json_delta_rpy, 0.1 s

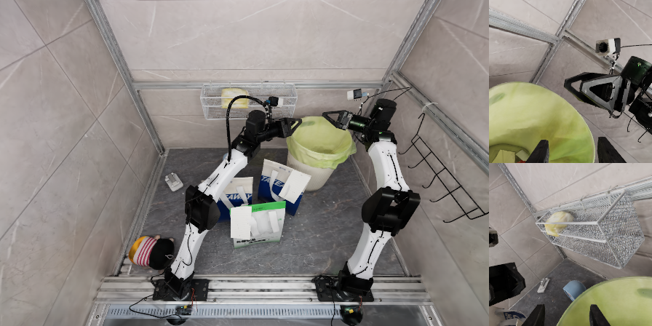R 535 -259 413, 54 84 -5, 72 -49 -48, 38. L 492 -128 412, 44 -90 4, -76 -34 56, 41. Camera -122 62 887, 65 1 -76, 0 -100 -1

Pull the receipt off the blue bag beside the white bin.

{"right": {"position": {"x": -20.8, "y": 0.7, "z": -8.9}, "rotation": {"roll": -1.4, "pitch": -1.1, "yaw": 0.5}, "grip": 0.32}, "left": {"rotation": {"roll": -0.1, "pitch": 0.2, "yaw": 0.0}, "grip": 0.44}}
